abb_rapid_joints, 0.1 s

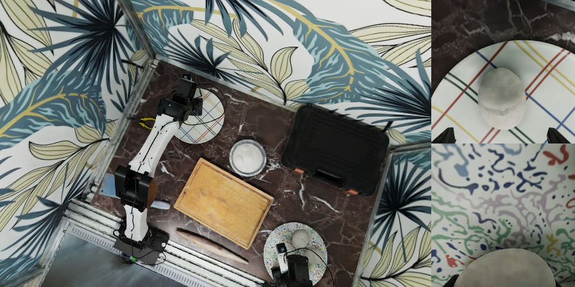R joints 28 60 29 -57 2 -12, 121 -242 29, 2 0 -100, 63 -77 1, 62. L joints 4 133 115 -47 -7 -15, 551 362 73, 40 14 -91, 34 -94 0, 79. Camera 331 141 909, 14 6 -99, 42 -91 0
T_ROB_R: MoveAbsJ [27.7,59.7,28.5,-57.2,1.7,-11.7], vmax, fine, tool0;
T_ROB_R: g_MoveTo 61.9;
T_ROB_L: MoveAbsJ [3.7,133.1,114.9,-46.8,-6.9,-15.1], vmax, fine, tool0;
T_ROB_L: g_MoveTo 79.3;

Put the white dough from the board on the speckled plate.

T_ROB_R: MoveAbsJ [27.6,60.1,27.7,-56.9,1.6,-12.0], vmax, fine, tool0;
T_ROB_R: g_MoveTo 51.0;
T_ROB_L: g_MoveTo 79.8;
